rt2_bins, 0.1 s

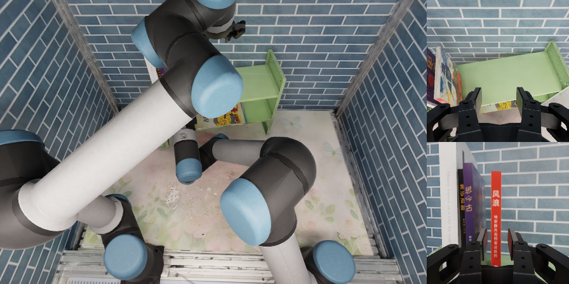R 489 171 391, 97 19 17, 19 -98 1, 26. L 478 39 612, 65 0 -76, 0 -100 0, 42. Camera -113 29 1000, 55 3 -83, 2 -100 -2

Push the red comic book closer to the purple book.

0 127 128 128 128 128 128 177 128 128 128 128 128 128 128
